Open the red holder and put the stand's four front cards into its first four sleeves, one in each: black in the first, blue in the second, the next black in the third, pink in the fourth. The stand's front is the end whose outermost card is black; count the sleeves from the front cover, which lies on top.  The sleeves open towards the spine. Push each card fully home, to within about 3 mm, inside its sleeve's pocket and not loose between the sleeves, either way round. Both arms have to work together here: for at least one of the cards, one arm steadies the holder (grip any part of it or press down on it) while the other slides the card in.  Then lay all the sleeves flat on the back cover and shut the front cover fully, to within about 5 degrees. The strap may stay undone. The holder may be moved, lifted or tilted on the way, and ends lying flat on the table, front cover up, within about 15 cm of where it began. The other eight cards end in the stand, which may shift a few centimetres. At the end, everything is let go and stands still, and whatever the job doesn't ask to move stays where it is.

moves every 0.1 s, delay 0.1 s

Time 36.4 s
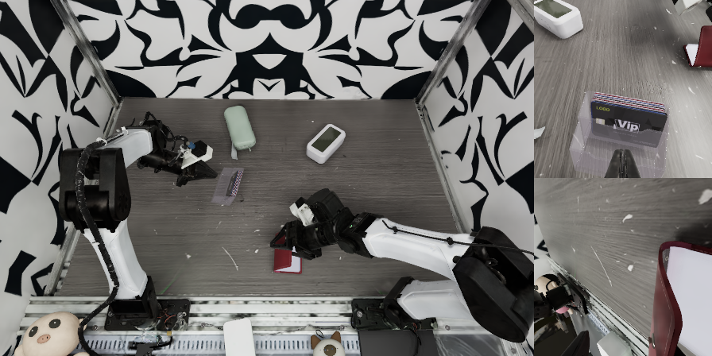C559 R509692312426567496567573493049 L465685364586551499499500400000

R479501513505506492500
R479503512505506491500
R480506512505505489500
R482508512505505488500
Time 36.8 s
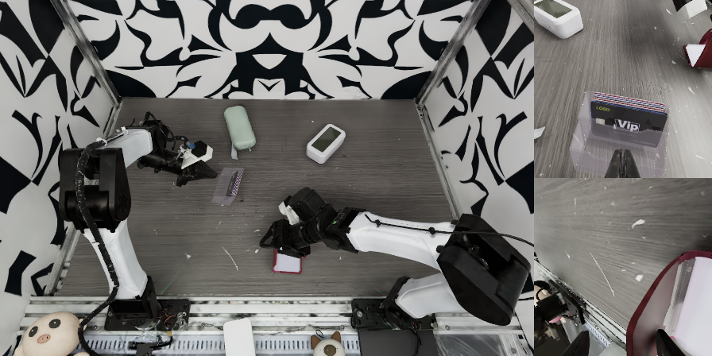C559 R502694313434575496575566493049 L465685364586551499499500400000

R483510511505505486500
R485512510505505485500
R486512510505505484500
R487513510505505484500
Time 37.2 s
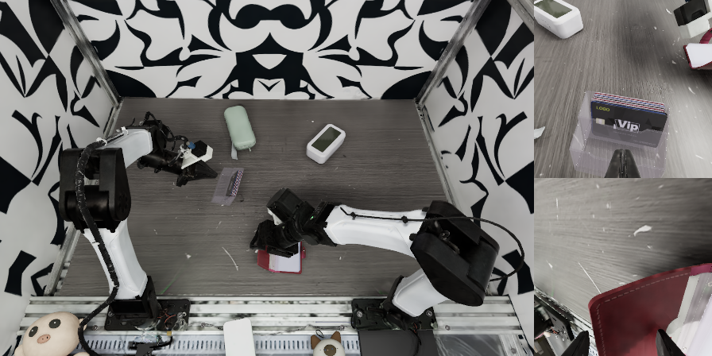C559 R497698313444583495583556494049 L465685364586551499499500400000

R488514509505504486500
R490515508505503487500
R496506506505503492500
R501495505504503495500
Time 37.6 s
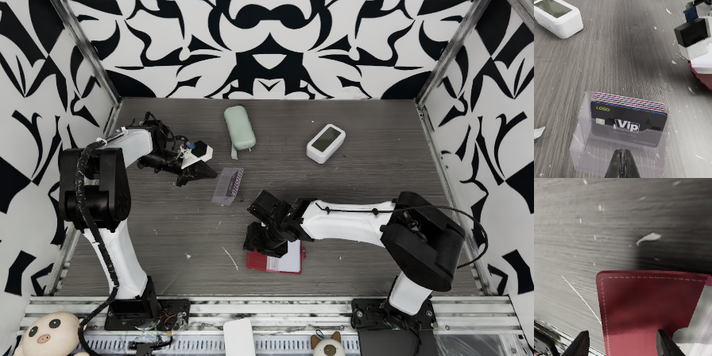C559 R493703314456590494590544494049 L465685364586551499499500400000

R508479505505503500500
R512466506506502503500
R521457509507502506500
R531455510508502507500
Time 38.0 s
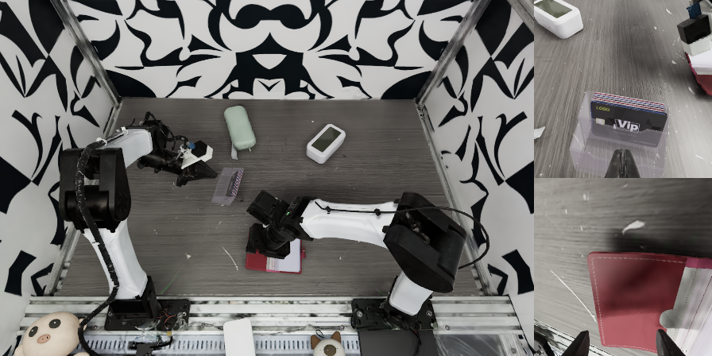C559 R496700312459591493591541494049 L465685364586551499499500400000

R533471508506502505500
R527486503505502503500
R519496501504501502500
R513497502504501502500
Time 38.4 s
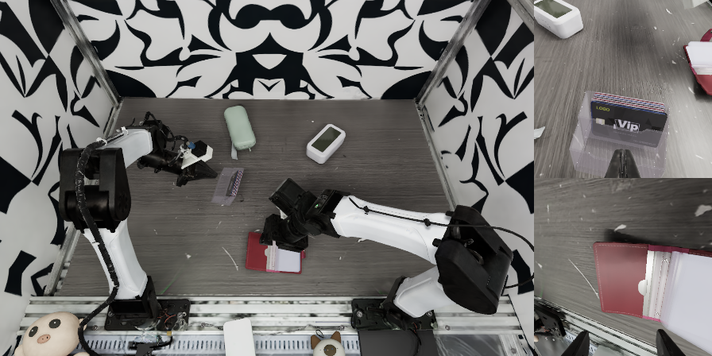C559 R505691314454589496589545493049 L465685364586551499499500400000

R509493505505501503500
R507491507506501504500
R508491506506501504500
R509493506506501504500
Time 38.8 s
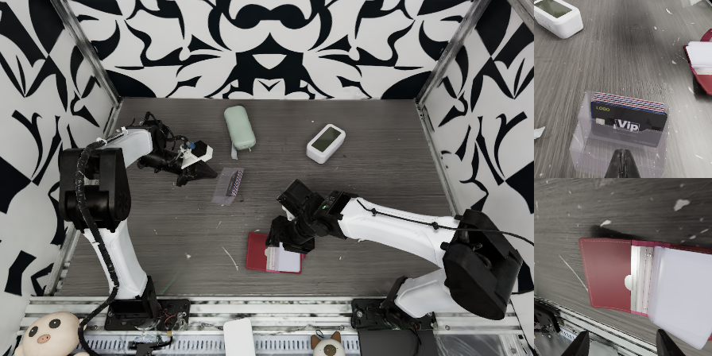C559 R509691313454589496589546493049 L465685364586551499499500400000

R506493506506501504500
R502494506506501503500
R499493506506501503500
R499494506506502502500
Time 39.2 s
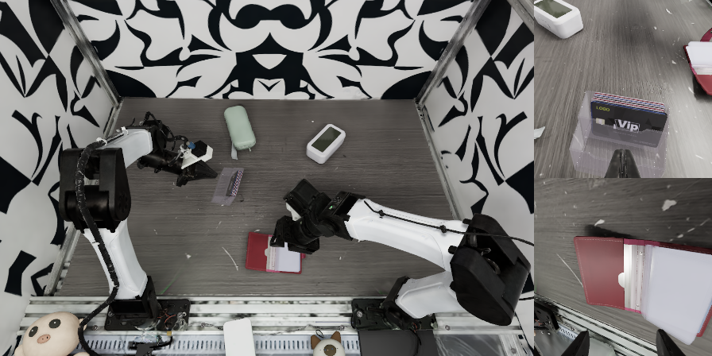C559 R511691313453588495588547493049 L465685364586551499499500400000

R499494507506502502500
R499494507506502502500
R498494507505502502500
R498496506504502502500
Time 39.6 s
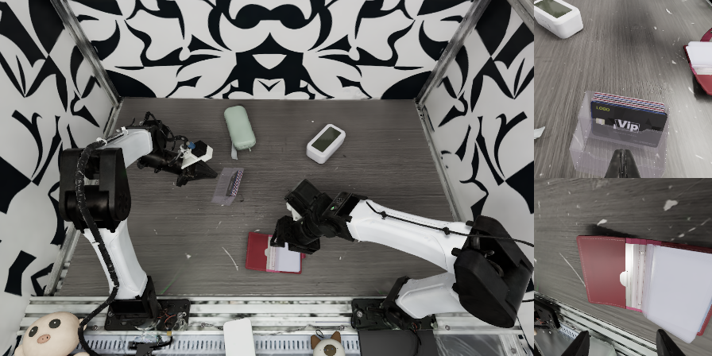C559 R511690313452587497587548494049 L465685364586551499499500400000

R499499505503501501500
R500500503
hold
hold
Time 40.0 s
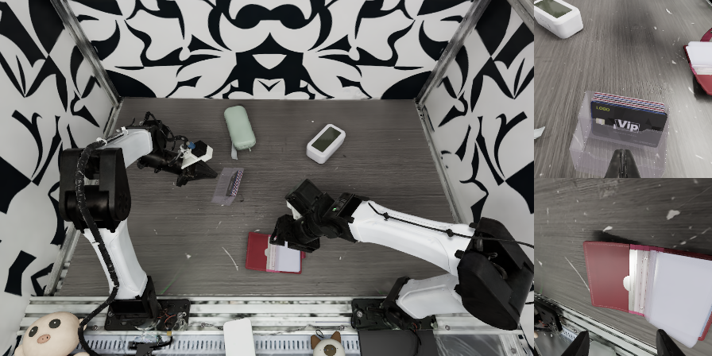C559 R511690315451587500587549495049 L465685364586551499499500400000

hold
hold
R493492511500502500491 L499500501500501500490
R486484521499503499491
R480476531499503499494 L498499502
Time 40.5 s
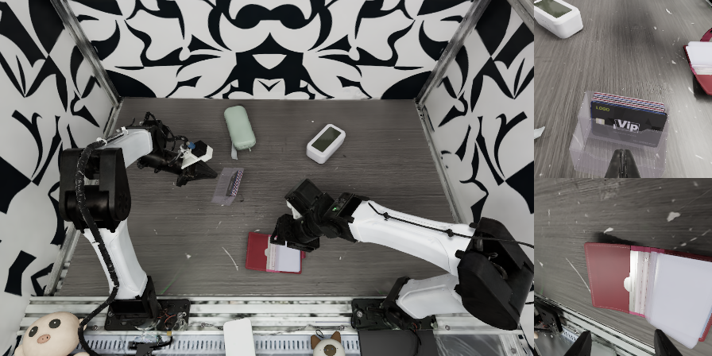C559 R509687316450587501587550494042 L465686364586551499499499400000

R485484526499503498500 L499498503
R488495524497503496500 L498496504
R488502524496503494500 L498496504
R482502533496504494500 L498496504
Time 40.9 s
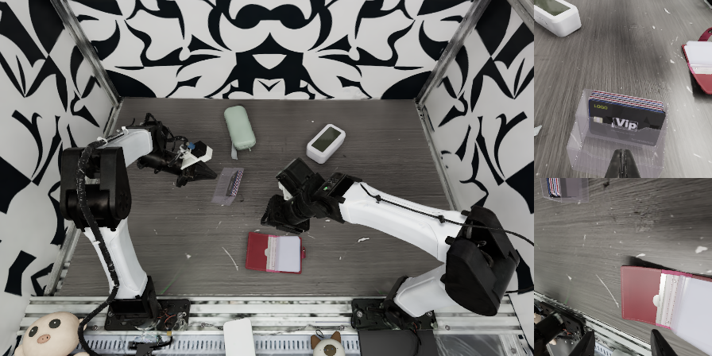C559 R503681325449586504586551492041 L465686364586551498499498400000

R487501526498503495500 L498497504
R488501526498504496500 L499497503
R487501527497504495500 L499497503
R481501536497505495500 L498497504501501500500
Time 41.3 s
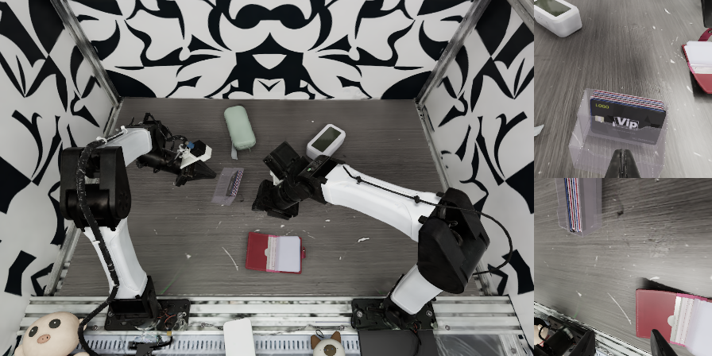C559 R497680335451587505587549489041 L464685364586551498499499400000

R487504527497504496500 L498498503
R489505525496504495500 L498499502
R489506526496504494500
R484505532496504495500 L499499501500501500500
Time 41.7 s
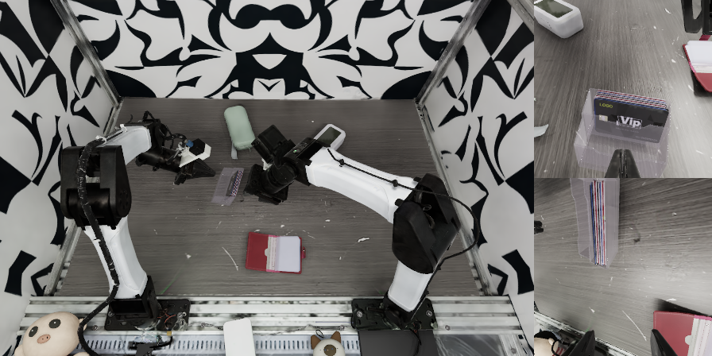C559 R490678346453588507587548486041 L464685365586551498498499400000

R488507526496504495500 L499498501
R493513519496503495500 L499499502
R496516514496503495500 L499499501
R496518513496502495500
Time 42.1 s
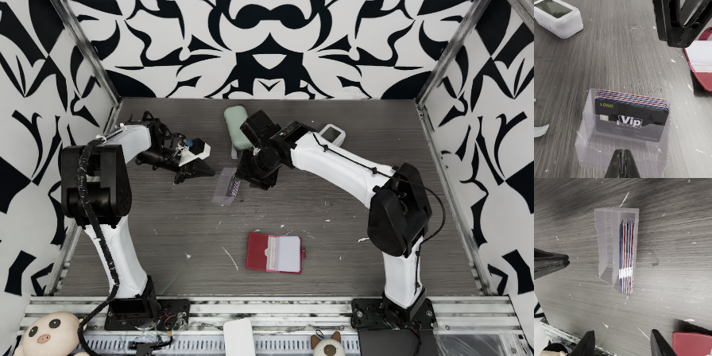C559 R485677354454588509587547484041 L463685365586551497497499400000

R497518512496502496500
R497516511496502496500 L499499500
R498515510497502496500
R498514509497502497500
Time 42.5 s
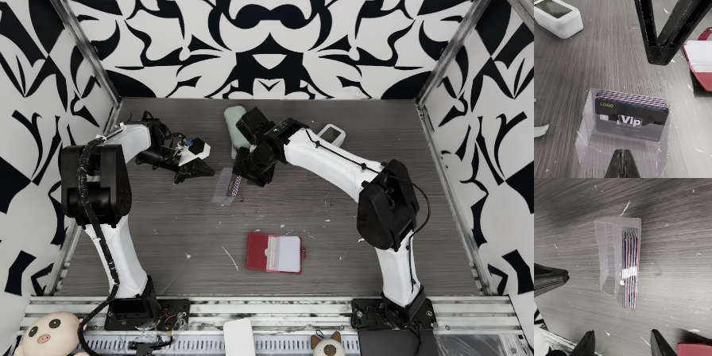C559 R484679357455589508587546482041 L463685365586551497497499400000

R498514509497501497500 L499500501
R498515509497501497500 L500500501500501500500
R499514508497501497500
R501514504497501497500
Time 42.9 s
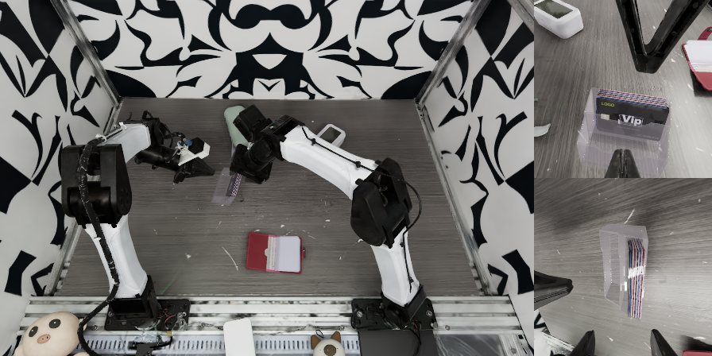C559 R482680359455589509587546481041 L463685366586551497497499400000

R502513502497501497500
R502512502497501497500
R502512502497501497500
R502512502497501497500
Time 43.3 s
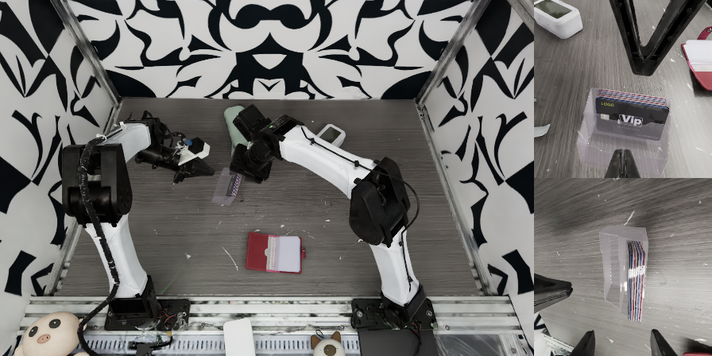C559 R482680359455589508587545481041 L463685366586551497497499400000

R502511502497501497500
R502507501
R501502500
hold
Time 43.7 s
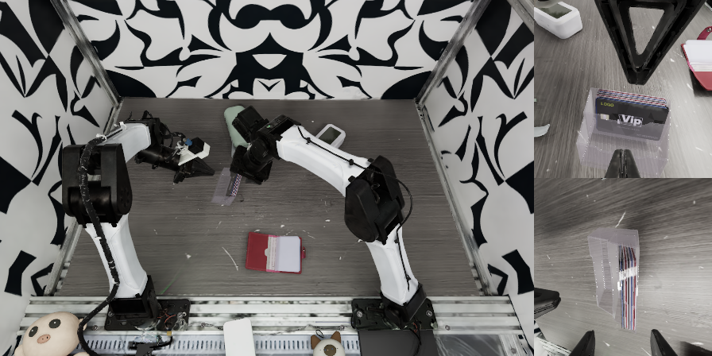C559 R483683360458591506588542479041 L463685366586551497497499400000

hold
R499498500
R499498500
R499498500
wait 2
R499501500 L505510499
R499503500 L511520498
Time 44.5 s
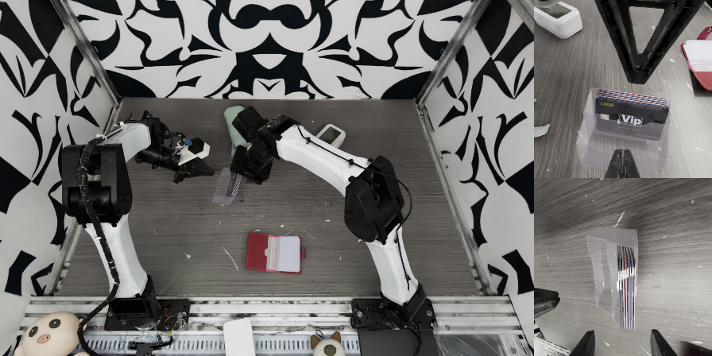C559 R483683360458591506588542479041 L463685366586551497497500400000

R499505500 L515529497
R499506500 L518534495
R499506500 L515525497
R499508500 L509518501
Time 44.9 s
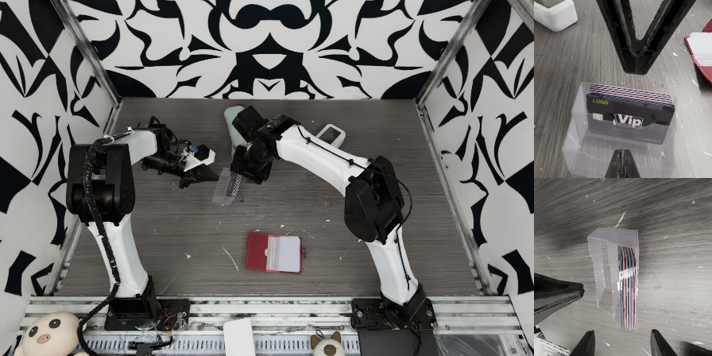C559 R483683360458590506588543479041 L466692364586551496496499400000

R499510499 L504514502
R500512499 L501517501
R500514498 L499520498
R500515498 L498520498
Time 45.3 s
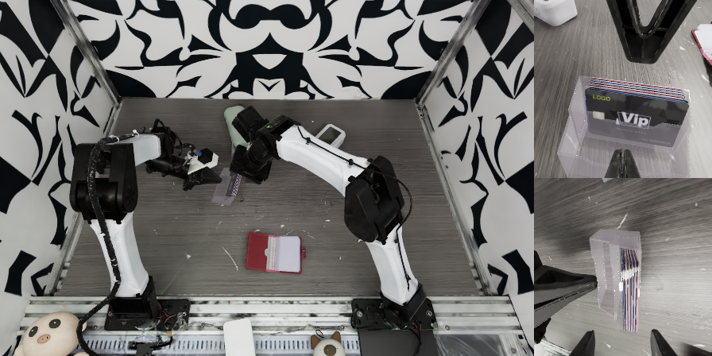C559 R482684360457590507588543479041 L467696365586551497497500400000

R500514499 L498517498
R500512499 L496519497
R500511498 L496519497
R500512498 L494521497500500503500
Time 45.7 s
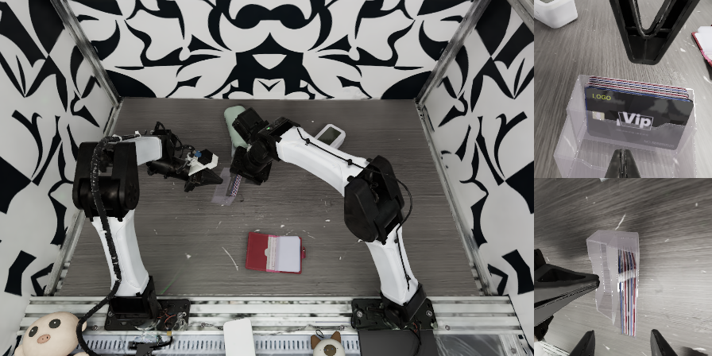C559 R482685360457590507588543479041 L467697366588548497497500400000

R500513498 L493524497500500505500
R500513498 L492527497499500505500
R500512498 L491528497499500506500
R500510499 L491527497499500506500
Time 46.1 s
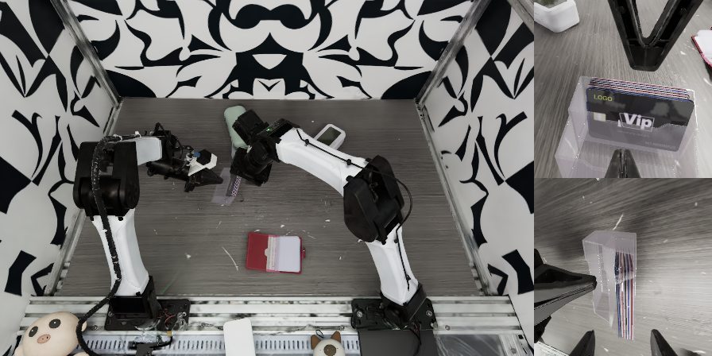C559 R482686360457590507588543479041 L468697366589545497497500400000

R500509499 L491527496499500507500
R500508499 L491528496499500508500
R500508498 L491528496499500509500
R501507498 L491528496499500509500
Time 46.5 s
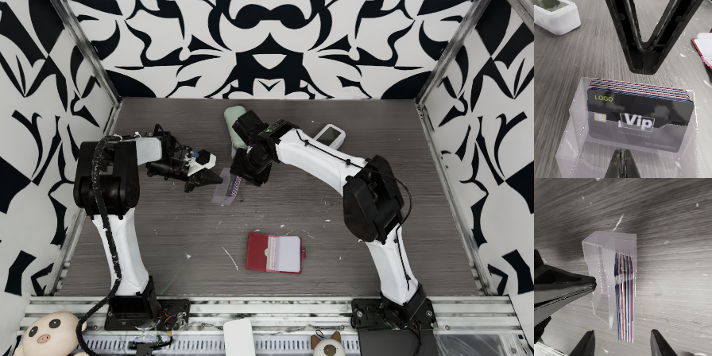C559 R482687360457590507588543479041 L468697366590543498497501400000

R501505499 L491527496499501509500
L491528496499500509500
L491528496499500509500
L491528496499500509500
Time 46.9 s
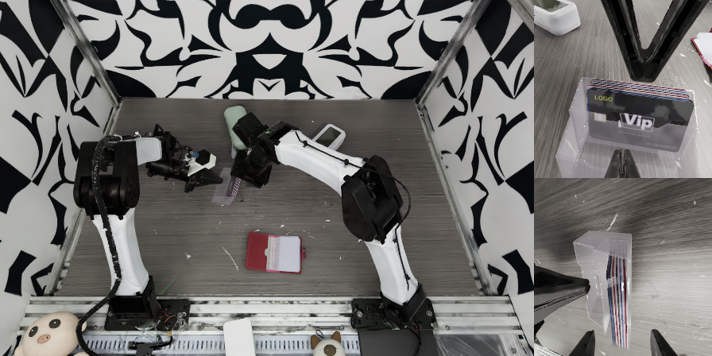C559 R483689360458590506588542479041 L468697366590543498497501400000

L491528496499500509500
R498505502501500501500 L491527496499500509500
R496511504502501502500 L491527496499500509500
R494515503 L491528496499500509500
R493516503 L491528496499500509500
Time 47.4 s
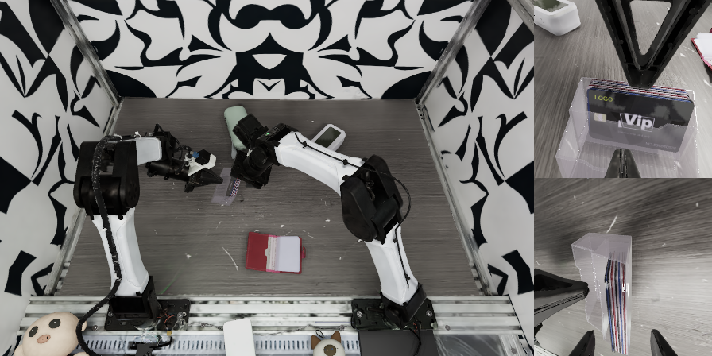C559 R482691360457590507588543479041 L468697366590543498497501400000

R492514504501501501500 L491528496499500509500
R492511502 L491528496499500509500
R493509501 L491528496499500509500
R494507499500499500500 L491528496499500509500
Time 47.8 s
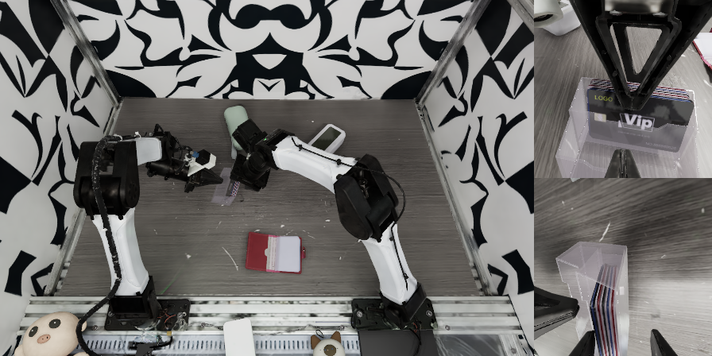C559 R481696362457590508587543478041 L468697366590543498497501400000

R495507498 L491528496499500509500
R496506497 L491528496499500509500
R496503497 L491528496499500509500
R498501496 L491528496499500509500
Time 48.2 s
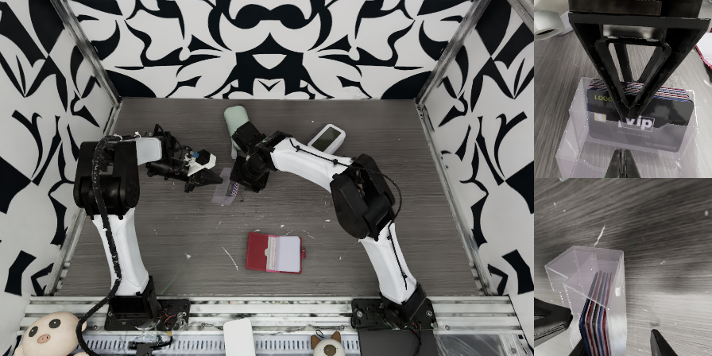C559 R481698362458590508587543477041 L468697366590543498497501400000

R499500495 L491528496499500509500
R500500495 L491528496499500509500
R501498494 L491528496499500509500
R502497494 L491528496499500509500
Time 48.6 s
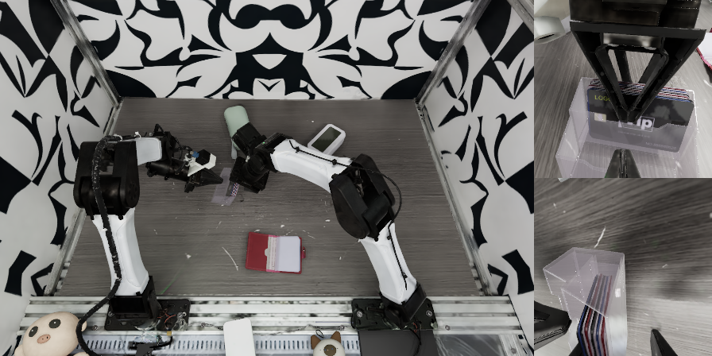C559 R481699362457590509587544478041 L468697366590543498497501400000

R502496494 L491527496499500509500
R503496494 L491527496499500509500
R503495494 L491528496499500509500
R503495493 L491528496499500509500
R502495494 L491528496499500509500
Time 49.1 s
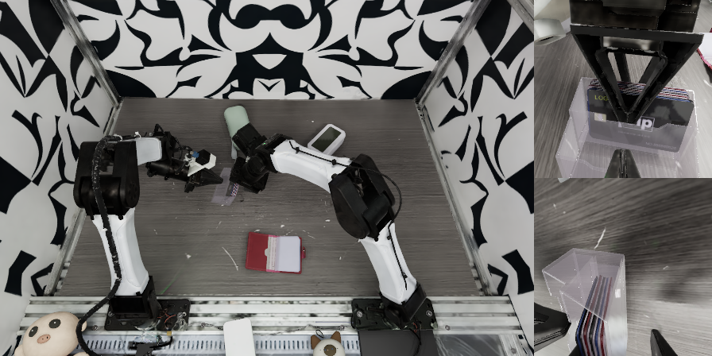C559 R480700362457590509587544478041 L468697366590543498497501400000

R502495495 L491527496499500509500
R502495495 L491527496499500509500
R502495496 L491528496499500509500
R502495497 L491528496499500509500
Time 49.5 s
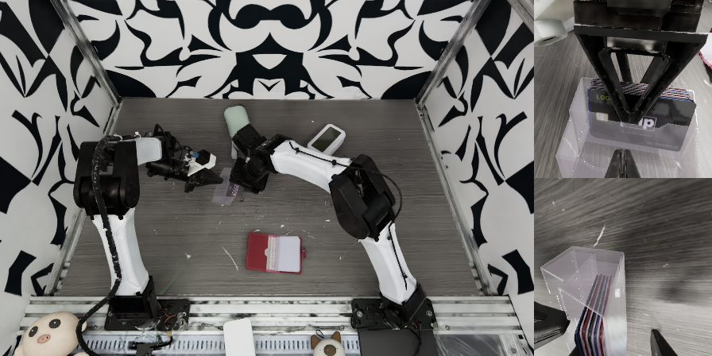C559 R481699362457590509587544478041 L468697366590543498497501400000

R501496497 L491528496499500509500
R501497498 L491528496499500509500
R500498499 L491528496499500509500
L491528496498500509500
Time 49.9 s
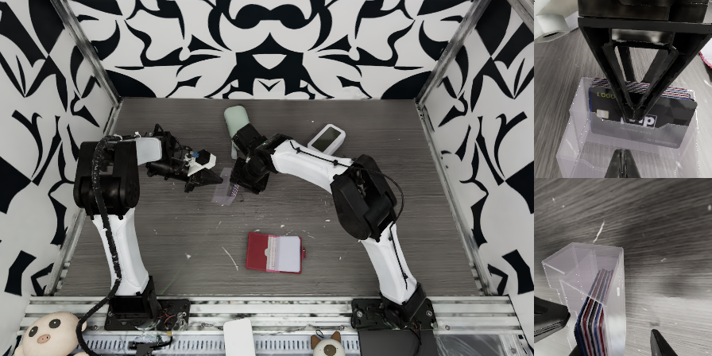C559 R481699361457590508587544478041 L468697366590543498497501400000

L491528496499500509500
L491528496498500509500
R500500501 L491528496499500509500
R501500500 L491528496499500509500
L491528496498500509500
L491528496498500509500
L491527496499500509500
L491528496499500509500
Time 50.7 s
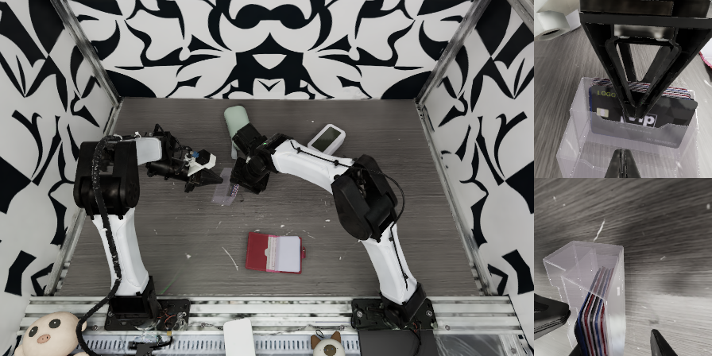C559 R481698361457590508587544479041 L468697366590543498497501400000

L491527496499500509500
L491528496499500509500
L491528496498500509500
L491528496498500509500
R501500501 L491528496499500509500
R502499501 L491528496499500509500
R502498500 L491528496499500509500
R503497500 L491528496498500509500
R503496500 L491528496498500509500
R504495500 L491528496499500509500
R504495500 L491528496499500509500
R504495500 L491528496499500509500
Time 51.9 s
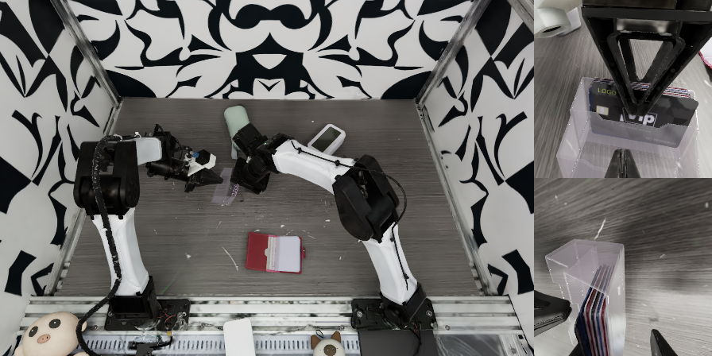C559 R481698361457590508587544479041 L468697366590543498497501400000

R503496500 L491528496498500509500
R502497500 L491528496498500509500
R501498501 L491528496498500509500
R501498501 L491528496499500509500
